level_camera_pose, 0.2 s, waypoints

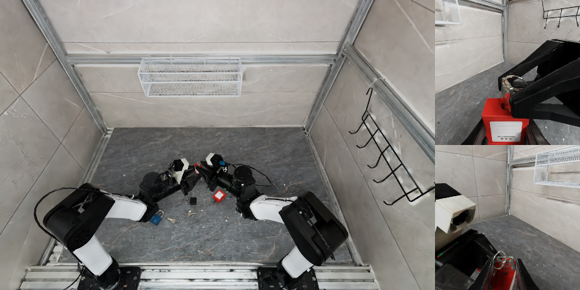R -61 652 450, -83 -1 56, 56 -2 83, 22. L -76 693 454, 83 2 56, 56 0 -83, 38. Camera 880, 0 76 65, 100 0 0
R485663363417499556556498583022 L481673364583502556556500417038

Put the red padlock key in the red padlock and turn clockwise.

R484663362430500571571499570012 L481674363570499571571499430000
